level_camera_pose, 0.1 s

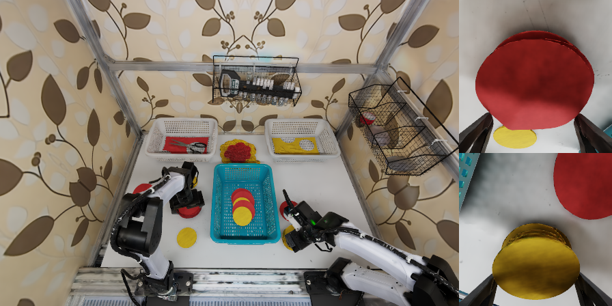R 269 854 249, -9 98 17, 87 0 49, 80. L -170 857 369, 1 100 -5, 95 0 30, 87. Camera 900, 0 79 62, 100 0 0
R567713312491598517587500549080 L457714342501600495595500530087

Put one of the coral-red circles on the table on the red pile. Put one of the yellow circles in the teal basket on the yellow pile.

R567713312491598517587500549078 L457714343501600495595500530085
